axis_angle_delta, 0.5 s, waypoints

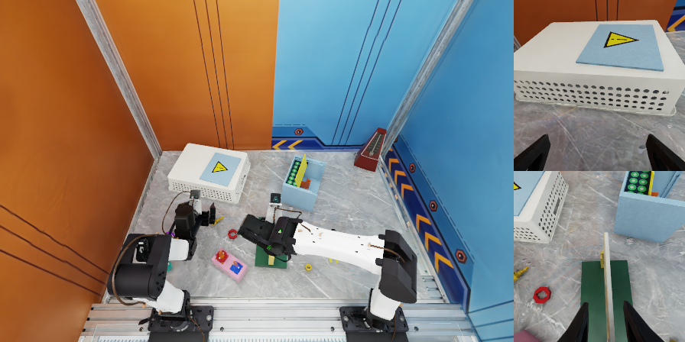R 256 11 171, 71 -5 -70, -8 -100 -1, 36. L 379 289 85, 92 -4 -39, -8 -99 -7, 94. Camera -127 61 900, 64 0 -77, 0 -100 0

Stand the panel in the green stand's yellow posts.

right position: -0.2 -0.2 -0.7; rotation: -0.51 0.86 -0.01 0.9; gripper: 0.0
left position: 0.0 0.0 0.0
